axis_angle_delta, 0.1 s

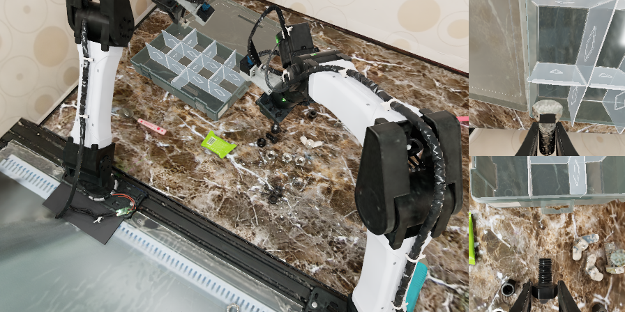R 337 51 78, 16 41 -90, 98 -20 9, 24. L 475 391 99, 9 9 -99, -99 9 -8, 15. Camera -93 -93 696, 40 22 -89, 48 -88 0

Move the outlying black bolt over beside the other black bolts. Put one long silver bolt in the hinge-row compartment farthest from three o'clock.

right position: 0.6 0.9 2.0; rotation: 0.75 -0.66 0.00 3.8; gripper: 1.0
left position: -0.2 0.4 0.6; rotation: -0.50 0.33 -0.80 2.0; gripper: 0.9
